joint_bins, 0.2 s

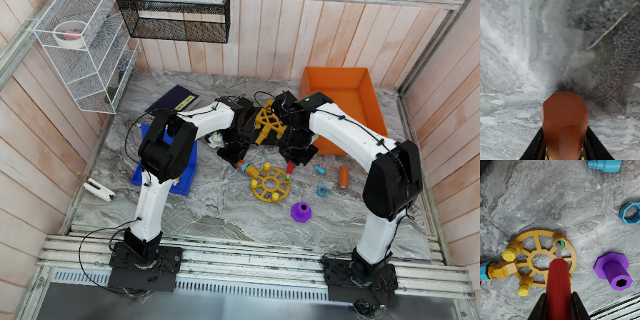R joints 37 107 93 -75 2 73, 284 -100 130, 1 -1 -100, -61 -79 0, 21. L joints -30 124 93 -59 11 -91, 335 70 24, -9 -15 -99, 87 -50 -1, 30. Camera -186 33 894, 52 3 -85, 7 -100 1

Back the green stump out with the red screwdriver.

128 129 139 118 128 128 0 129 128 128 128 128 129 0
